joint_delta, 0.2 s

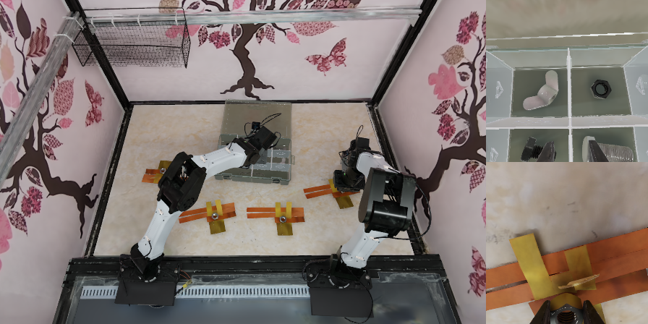R joints -11 101 60 -44 -1 -8, 311 -362 35, 9 0 -100, -6 -100 0, 23. L joints -44 131 103 -32 -23 -33, 443 -28 63, 59 -2 -80, -8 -100 -3, 24. Camera -180 -25 995, 53 3 -85, 3 -100 -2

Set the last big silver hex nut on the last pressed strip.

R500504482512502501487 L502498488515507501499
